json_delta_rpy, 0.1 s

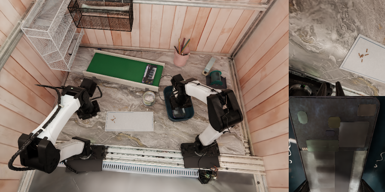R 242 -217 30, -4 -1 -100, 15 -99 1, 70. L 168 258 122, -1 0 -100, 37 -93 -1, 14. Camera -151 0 942, 46 -2 -89, -3 -100 0

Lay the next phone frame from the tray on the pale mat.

{"right": {"position": {"x": 0.6, "y": -0.2, "z": 20.2}, "rotation": {"roll": 0.1, "pitch": -0.2, "yaw": 0.1}, "grip": 0.62}, "left": {"grip": 0.14}}
